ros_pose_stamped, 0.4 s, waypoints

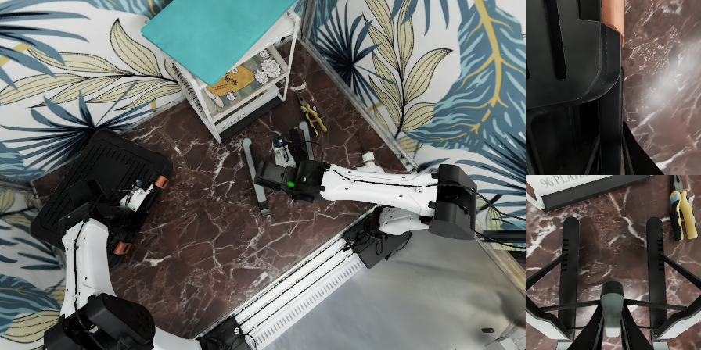R 297 -149 104, 42 -18 -89, -30 -95 5, 21. L 442 279 43, 12 -17 -98, -86 -52 -1, 22. Camera 177 24 814, 20 -16 -97, -56 -83 2
right_pose: {position: {x: 0.2969, y: -0.1491, z: 0.1036}, orientation: {x: 0.962, y: -0.139, z: 0.228, w: 0.059}}
right_gripper: {position: 0.0206}
left_pose: {position: {x: 0.4423, y: 0.2794, z: 0.0428}, orientation: {x: 0.866, y: -0.489, z: 0.093, w: 0.044}}
left_gripper: {position: 0.0217}

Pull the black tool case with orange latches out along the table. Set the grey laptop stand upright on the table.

right_pose: {position: {x: 0.2908, y: -0.1831, z: 0.1234}, orientation: {x: 0.915, y: -0.313, z: 0.242, w: 0.085}}
right_gripper: {position: 0.0169}
left_pose: {position: {x: 0.4094, y: 0.2344, z: 0.0494}, orientation: {x: 0.894, y: -0.437, z: 0.092, w: 0.044}}
left_gripper: {position: 0.0186}
